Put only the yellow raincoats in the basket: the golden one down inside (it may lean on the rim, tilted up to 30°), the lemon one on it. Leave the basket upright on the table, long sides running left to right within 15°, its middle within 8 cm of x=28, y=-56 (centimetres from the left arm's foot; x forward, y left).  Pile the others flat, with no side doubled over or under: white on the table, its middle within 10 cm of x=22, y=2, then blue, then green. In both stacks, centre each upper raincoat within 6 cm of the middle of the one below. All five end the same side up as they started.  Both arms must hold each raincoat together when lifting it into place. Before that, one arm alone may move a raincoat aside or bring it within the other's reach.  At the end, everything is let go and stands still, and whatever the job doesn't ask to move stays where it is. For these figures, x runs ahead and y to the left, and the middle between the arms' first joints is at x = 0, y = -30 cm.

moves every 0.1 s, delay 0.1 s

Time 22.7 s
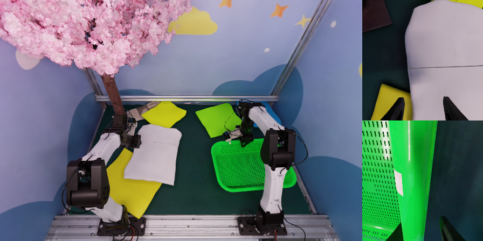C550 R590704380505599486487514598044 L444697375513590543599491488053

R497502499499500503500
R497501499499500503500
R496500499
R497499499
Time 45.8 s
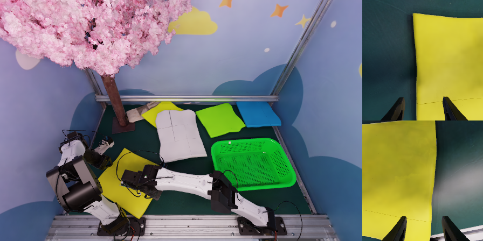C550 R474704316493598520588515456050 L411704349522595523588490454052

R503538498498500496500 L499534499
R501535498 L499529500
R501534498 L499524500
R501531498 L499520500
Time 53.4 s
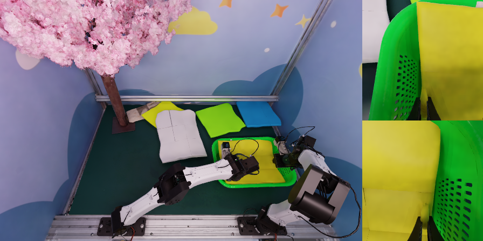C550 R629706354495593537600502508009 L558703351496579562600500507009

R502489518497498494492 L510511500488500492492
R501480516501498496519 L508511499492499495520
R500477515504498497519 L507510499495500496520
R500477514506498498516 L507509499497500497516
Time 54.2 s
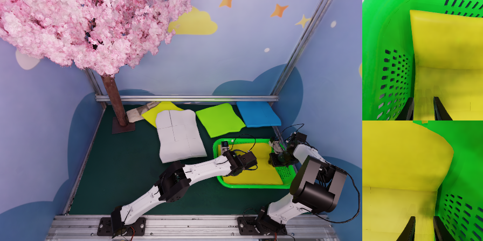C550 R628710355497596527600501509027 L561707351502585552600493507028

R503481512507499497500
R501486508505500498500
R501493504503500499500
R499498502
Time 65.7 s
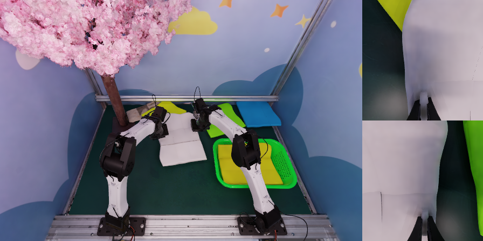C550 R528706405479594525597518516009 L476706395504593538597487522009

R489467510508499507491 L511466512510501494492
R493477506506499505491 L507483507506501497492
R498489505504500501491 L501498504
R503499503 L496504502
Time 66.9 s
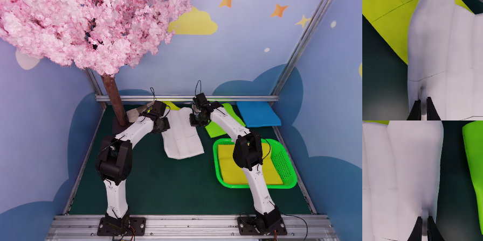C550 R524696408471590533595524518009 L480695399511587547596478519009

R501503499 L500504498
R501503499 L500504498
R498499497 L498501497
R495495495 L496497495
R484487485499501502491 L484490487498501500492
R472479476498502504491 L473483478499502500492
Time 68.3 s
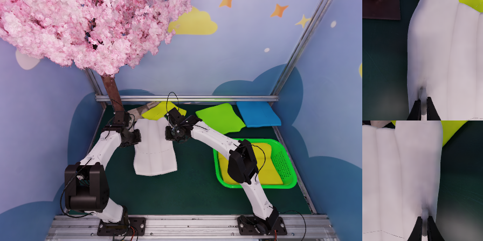C550 R488690379462586534593535514009 L444690373512590543597479516009

R443499449496510509491 L444492457504511498492
R443502449496510508491 L446492457504511498492
R447510454495509507491 L451499461504511499492
R452524458495509504491 L456505464504512499492
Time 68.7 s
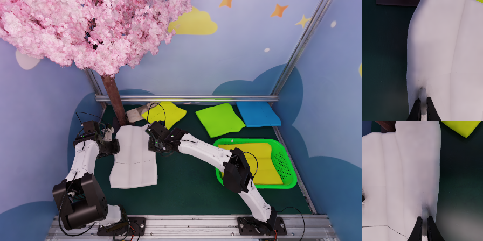C550 R469685362455581538589545510009 L423690359514590542597479512009

R468542467494508499491 L467516473504511500492
R480550477495507496491 L474524480504510500492
R494551487496506492491 L484532490504508501492
R501548495498505491491 L487533498505506503492
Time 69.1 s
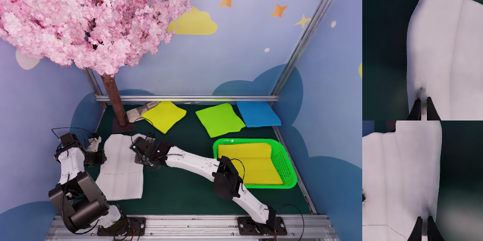C550 R457693350455581537588547505009 L410695348515590541598481506009

R506545500499504489491 L490530504506505506492
R509543503499503488491 L489527507506503507492
R510539504499503488491 L489523506505502507492
R509535503500502489491 L490522504503501506492
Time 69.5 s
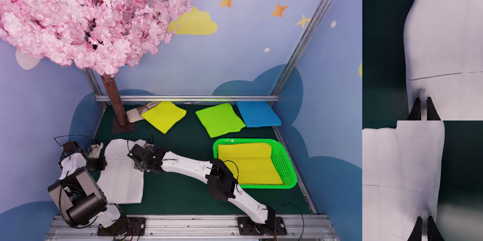C550 R457703348461584537591541503009 L407706348512590542599486502009

R508529502500502491491 L494516503503501504492
R507525502500502493491 L497512502502501502492
R506521502499501494519 L499507501502501501520
R505519502499501495519 L500505500501501500520
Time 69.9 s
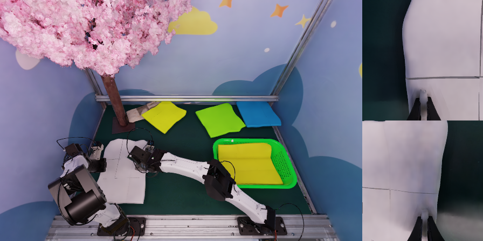C550 R458707349466586538593536502010 L405710349507590543600491502010

R505519501499501495516 L502504499501501499516
R504520499499501495500 L503504499
R504520499498500495500 L503504498
R504518499498500495500 L504504498
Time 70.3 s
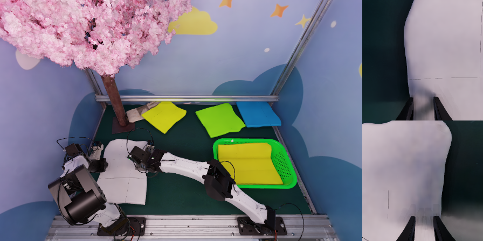C550 R458708349466586539593536502027 L404710349506589544600493501028

R504513499498500496500 L504503498
R503505498 L503502499
R502499498
R501498499
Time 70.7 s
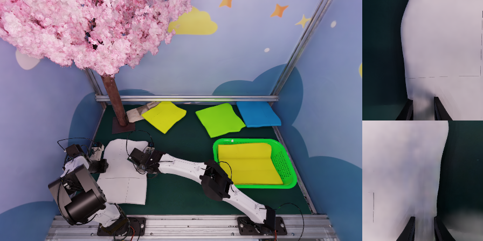C550 R459712349470588537595532501027 L405711348507590544600492501028

hold
hold
hold
hold
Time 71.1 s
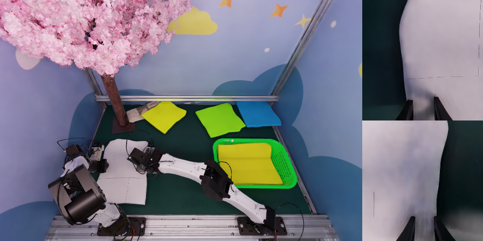C550 R459712349470588537595532501027 L405711348508589544600491500028

hold
R500494499500500501525 L499496500499500500525
R500490499501500502524 L499492500499500500525
R500477499502500504513 L499479500499500500513
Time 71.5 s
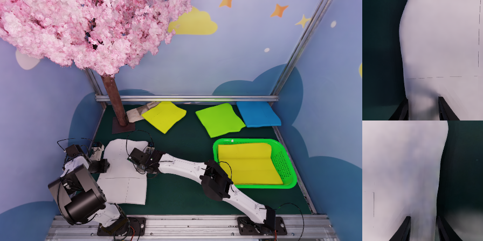C550 R459712349470588537595532501044 L406711348508589544600491500046

R500464500503500506500 L498466501
R503448506504500508500 L501454508501498501500
R507437511505500511500 L505448512502497501500
R522444523503499509500 L519459525501491500500
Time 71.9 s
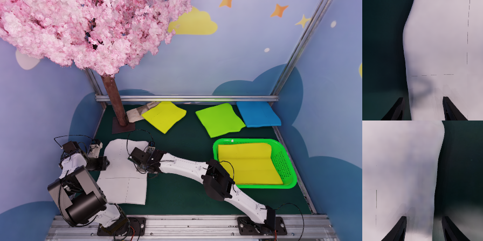C550 R461708349469587538594533501051 L405704349508589544599490501052

R536458535502497506500 L531471536500487498500
R549475550500496503500 L542486550498480497500
R556487556499494501500 L541492560499473497500
R557492555498492500500 L538496570501468498500
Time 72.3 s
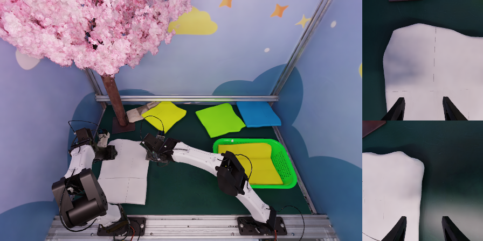C550 R474698360468587538594535500051 L418698360509590543599487507052

R555491552498490501500 L535497574502464498500
R553488549498489501500 L534495576504463499500
R553487548499488501500 L534492579505462500500
R555487547498488501500 L536492577506463499500
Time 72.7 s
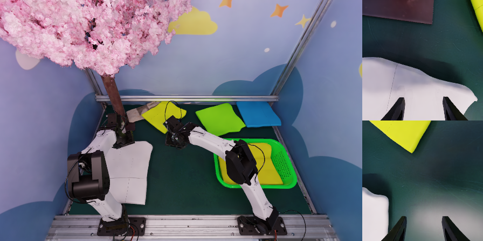C550 R493701378470589534595532499051 L433701379504591540595484527052

R556488547498488500500 L536493574505464499500
R552489546498488500500 L535496567503465499500
R548497544497488499500 L534498561502466499500
R537510529495488498500 L529499549501470500500
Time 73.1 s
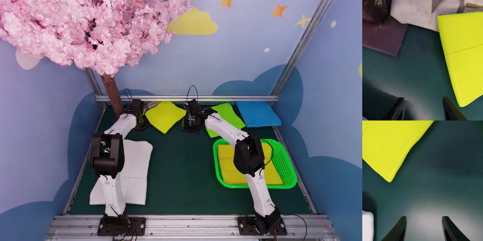C550 R516695399469589533595532503051 L450701408495590544581479554052

R528516517494489497500 L524501539499473501500
R513513502494491498500 L514500523498478502500
R501506497496492500500 L507500513498483503500
R494502495498494501500 L499500499497488504500
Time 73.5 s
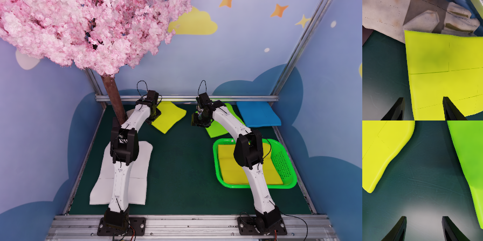C550 R528698408471591529596529505051 L460702423490589544569474568052

R493502496499495502500 L496498495497492505500
R494502498499496502500 L496497495499494505500
R494502498499496502500 L497497498500496505500
R494502499499497502500 L498497499500497505500
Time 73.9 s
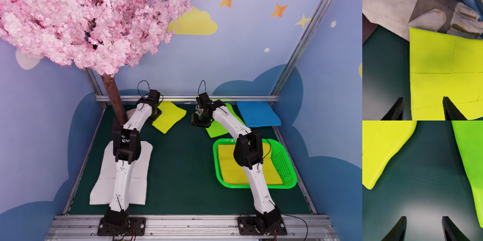C550 R527698406470592526595529508051 L461703423487591540563477574052

R496502499 L498497499500497505500
R497501500 L499497500501498504500
L499498500501499503500
hold
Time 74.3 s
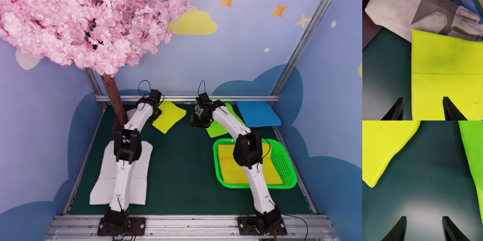C550 R526699406468591525595530510051 L460702423483590540562479575052

hold
hold
hold
hold
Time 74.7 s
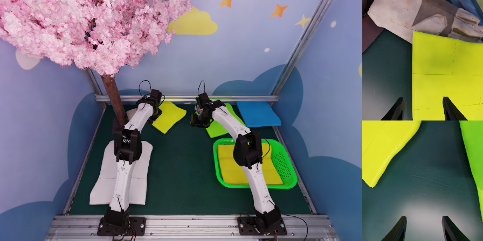C550 R526699406468591525595530510051 L460702423481590540562479575052

hold
L501504499499500500500
L501507498498500501500
L502516496496500503500
L503525493494500504500
L505533492493500505500
L505535491493500505500
L503532492494500504500
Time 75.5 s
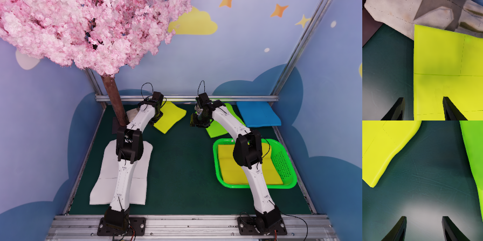C550 R526699406468591525595530510051 L461708422479590537563484576052

L500527494496500503500
L499522498
L499518500
L500514501
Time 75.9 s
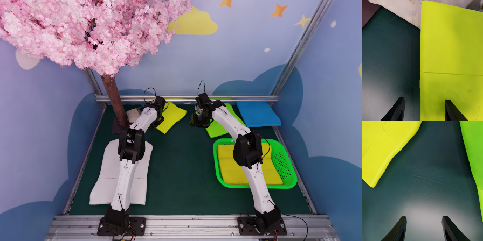C550 R526699406468591525595530510051 L461714420476591533564489576052

L500514500
L500514498
L500513498
L500513497
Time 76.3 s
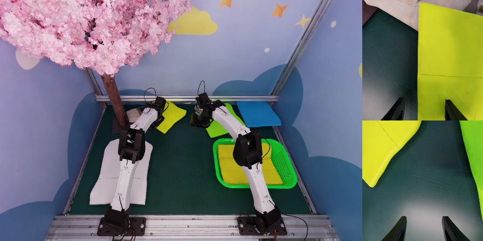C550 R526699406468591525595530510051 L461715421475590535564488576052

L500513496
L500513496497500499460
L500513496497500499460
L498513492495500500467
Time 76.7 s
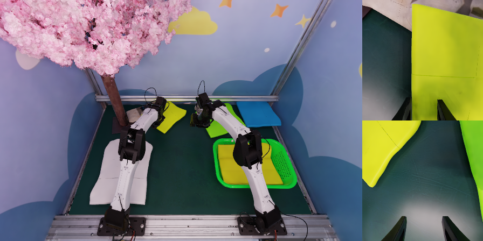C550 R526699406468591525595530510051 L462715422475589538564486576024

L501513492495500499486
L502513493495501498492
L502513492495501498492
L502513493495501498492
L502512493495501499492
L502512493495501499492
L501512493495501499492
L501512493495501499492
L501512493495501499492
L502512493495501499492
L501512493495501499492
L501512493495501499492
L502512493495501499492
L501512493495501499492
L501512493495501499492
L502512493495501499492
L502512493495501499492
L502509494496501498492
L503506495497501498492
L506496498499501497492
L508486500501500496492
L512475501504503495492
L516465501506506494492
L523462493506514494492
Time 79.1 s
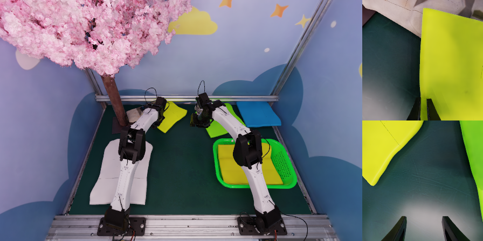C550 R526699406468591525595530510051 L462715422474589537563486576009

L529459485506522494492
L537460476506533496492
L544460473506540497492
L547461475507544497492
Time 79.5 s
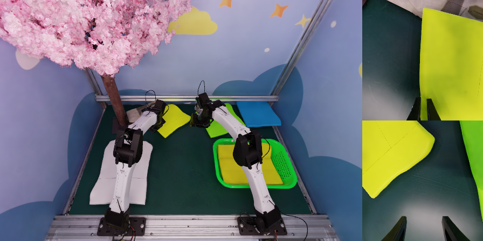C550 R526699406468591525595530510051 L466714413484591538575487565009

L548462477508545497492
L540467482509541498492
L532471486509536499492
L519479495509527501492
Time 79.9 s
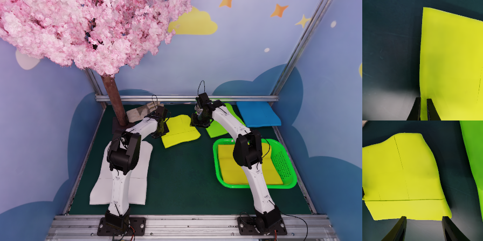C550 R526699406468591525595530510051 L475714401499592538594487533009

L509487500508520502492
L503493502506513503492
L499500502504510504492
L497501501503507503492
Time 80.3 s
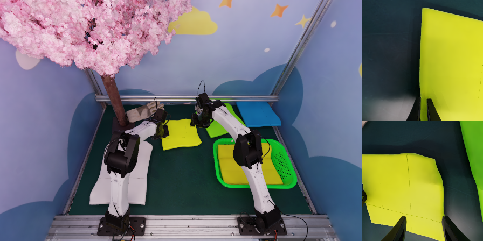C550 R526699406468591525595530510051 L476714400503591542598489517009

L497503500502505503492
L498502499501504502492
L499502498500504502492
L499502498499503502492
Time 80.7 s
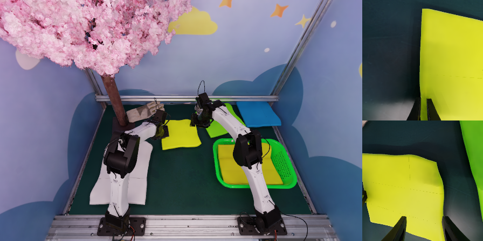C550 R526699406468591525595530510051 L476714400503590544599490514009

L499502497499503502492
L499502497499503502492
L499502497499503502492
L499502497499503502492
L499502497499503502492
L499502497499503502492
L499502497499503502492
L499502497499503502492
L499502497499503502492
L499502497499503502492
R501504500500500498500 L499502497499502502492
R502508500501500496500 L499502497499502502492
R504518501501500491500 L499502497499502502492
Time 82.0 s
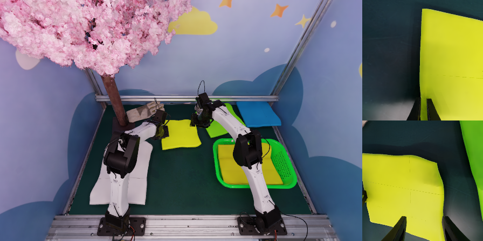C550 R526699406468591525595530510051 L476714401503590544599490513009

R506528502501500487500 L499502497499502502492
R508537503501500484500 L499502497499502502492
R510540504502500483500 L499502497499502502492
R510532504503500487500 L499503497499502502492
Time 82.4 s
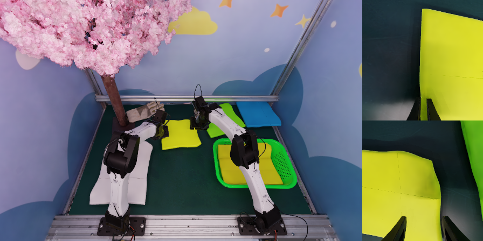C550 R527707406478594524597520510051 L476714401503590544599490513009

R508523505504499491500 L499502497499502502492
R507519504503499494500 L499502497499502502492
R505518504502499496500 L499502497499502501492
R504516502501499497500 L499502497499502501492
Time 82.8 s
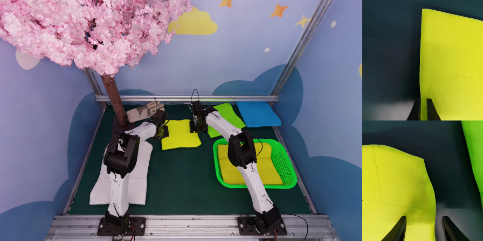C550 R528713407485595526599512510051 L476714401503590544599490513009

R504517500 L499502497499502502492
R504514499 L499502497499502502492
R504512499 L499502497499502502492
R504511499 L499502497499502502492
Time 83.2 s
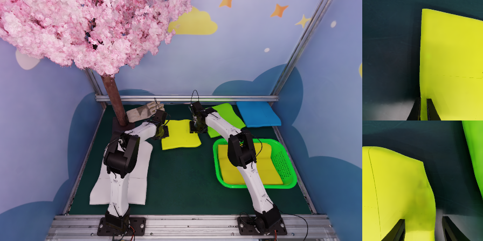C550 R528714407486595527599512510051 L476714401503590544599490513009

R504511498 L499502497499502502492
R504511498499499498460 L499502497499502502492
R504511498499499498460 L499502497498502502492
R505511497499499497467 L499502497498502501492
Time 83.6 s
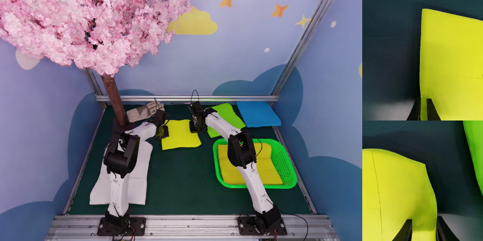C550 R528714408486595529599512511023 L476714401503590544599490513009

R504511496498499498487 L499502497499502501492
R503511495497500499489 L499502497499502502492
R503511495497501499489 L499502498
R503511495497502499489 L499502498
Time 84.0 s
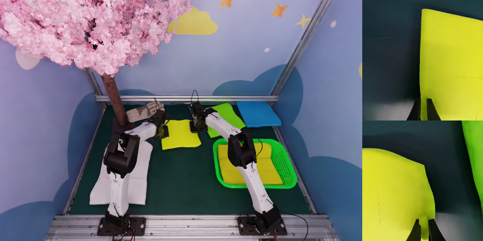C550 R528714408486595529599510514011 L476714401503590545599490513009

R503511495497502499490 L499502498
R503511495497502499490 L499502498
R503511495497502500490 L499502498
R503511495497503500490 L499502498
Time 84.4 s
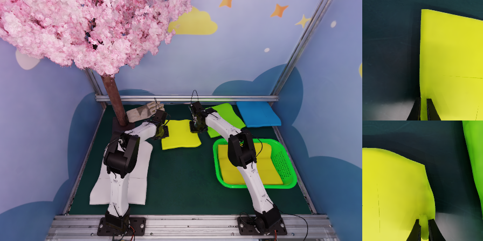C550 R528714408486595529599510514011 L476714401503589545599491512009

R503511495497503500490 L500502497
R503510495497503499490 L500502497
R503510495497503499490 L499502497
R503510495497503500490 L499502498
R503510495497503500490 L499502498
R503511495497503499490 L499502498
